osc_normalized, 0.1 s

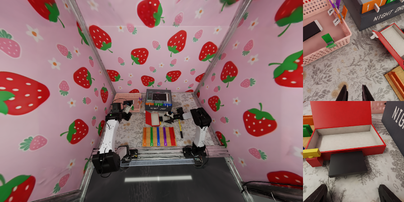R 337 -85 17, 8 93 -37, 100 -10 -3, 76. L 292 275 206, 56 -32 -77, -50 -87 -1, 22. Camera -119 87 893, 63 -2 -77, -3 -100 0

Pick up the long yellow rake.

[0.002, -0.004, -0.001, 0.002, 0.004, -0.002, -0.66, 0.000, 0.000, 0.000, 0.000, 0.000, 0.000, 0.52]
